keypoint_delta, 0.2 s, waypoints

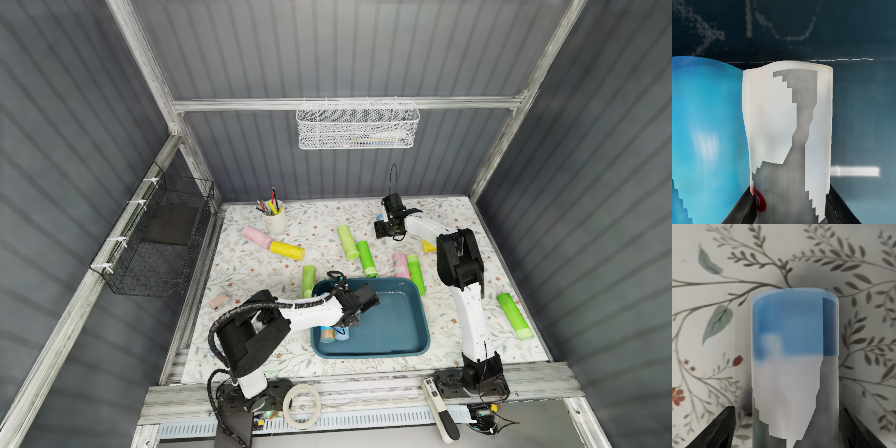R 207 888 694, -9 88 48, 98 0 19, 71. L 19 879 337, -2 94 35, 100 1 2, 33. Camera 908, 0 77 63, 100 0 0

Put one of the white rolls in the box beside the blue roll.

R500497501505500502496501498 L491497501469498501535500502
